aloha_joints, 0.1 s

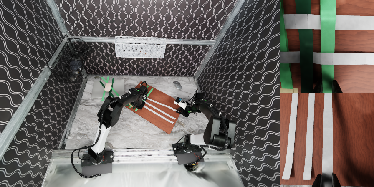R joints -20 76 42 -44 -33 -65, 256 -302 77, 35 44 -82, 76 -65 -2, 14. L joints -42 126 96 -49 -1 -2, 351 1 26, 16 -11 -98, -63 -78 -1, 14. Camera -142 83 885, 59 -11 -80, -12 -99 4
[-0.730, 2.193, 1.683, -0.860, -0.022, -0.034, 0.15, -0.348, 1.319, 0.735, -0.762, -0.568, -1.141, 0.15]

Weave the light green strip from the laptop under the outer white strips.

[-0.730, 2.225, 1.745, -0.892, -0.004, -0.017, 0.08, -0.348, 1.320, 0.737, -0.754, -0.567, -1.143, 0.09]
